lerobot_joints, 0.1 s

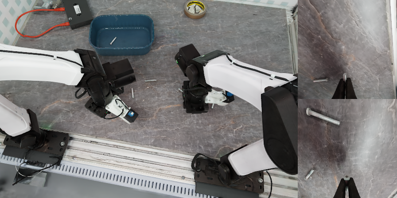R joints 35 88 48 -51 -1 112, 191 -168 46, -1 0 -100, -98 -21 2, 4. L joints -57 90 50 -51 0 56, 136 101 44, -1 1 -100, -93 37 1, 4. Camera -112 -89 728, 41 8 -91, 18 -98 -1
{"right_j1.pos": 35.1, "right_j2.pos": 87.6, "right_j3.pos": 48.0, "right_j4.pos": -51.2, "right_j5.pos": -0.6, "right_j6.pos": 112.4, "right_grip.pos": 4, "left_j1.pos": -56.7, "left_j2.pos": 89.6, "left_j3.pos": 50.4, "left_j4.pos": -51.3, "left_j5.pos": -0.4, "left_j6.pos": 56.2, "left_grip.pos": 4}

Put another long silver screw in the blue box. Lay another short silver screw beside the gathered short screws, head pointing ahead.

{"right_j1.pos": 34.1, "right_j2.pos": 88.0, "right_j3.pos": 48.3, "right_j4.pos": -50.8, "right_j5.pos": -0.3, "right_j6.pos": 109.0, "right_grip.pos": 0, "left_j1.pos": -55.1, "left_j2.pos": 89.3, "left_j3.pos": 51.8, "left_j4.pos": -52.6, "left_j5.pos": -0.5, "left_j6.pos": 55.5, "left_grip.pos": 0}
